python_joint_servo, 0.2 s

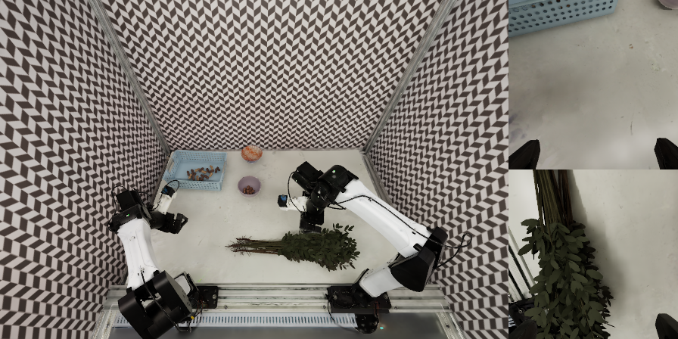R joints 41 88 91 -85 -3 -37, 210 -111 213, 4 12 -99, 98 -21 1, 94. L joints 35 64 54 -59 28 48, 241 377 168, 52 -20 -83, -33 -94 2, 94. Camera -115 55 888, 63 2 -78, 0 -100 -2
right.servo_j([0.711, 1.543, 1.580, -1.488, -0.059, -0.647])
right.gripper.move(0.094)
left.servo_j([0.602, 1.120, 0.951, -1.021, 0.489, 0.841])
left.gripper.move(0.094)

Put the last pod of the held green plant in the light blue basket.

right.servo_j([0.650, 1.511, 1.593, -1.478, -0.145, -0.712])
right.gripper.move(0.095)
left.gripper.move(0.095)
